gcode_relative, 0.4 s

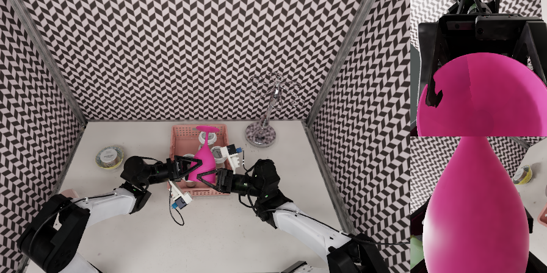R 259 -27 259, 20 98 -2, 45 -11 -89, 82. L 291 -20 281, 11 -98 19, 45 -12 -89, 92. Camera -104 -26 884, 64 -1 -76, -1 -100 1

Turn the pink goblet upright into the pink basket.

T1 G91 G1 X0.0 Y0.0 Z0.0 A0.0 B0.0 C0.0 S78.0
T2 G91 G1 X2.5 Y-6.9 Z-1.1 A-0.1 B0.0 C0.1 S93.4
